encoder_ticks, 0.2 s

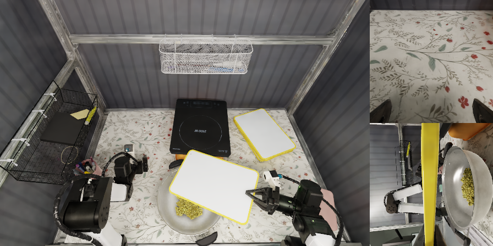R joints -10 37 14 -9 -77 61, 180 -167 181, 35 93 -12, -8 -10 -99, 6. L joints 1 100 26 47 1 0, 404 311 46, 88 0 -47, 0 -100 1, 92. Camera -43 62 878, 62 0 -78, 0 -100 -1
1933,2467,2208,1950,1177,2738,6,2062,3189,2339,2582,2060,2046,92

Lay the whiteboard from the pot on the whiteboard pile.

1928,2465,2213,1967,1122,2746,0,2062,3189,2339,2582,2060,2046,92
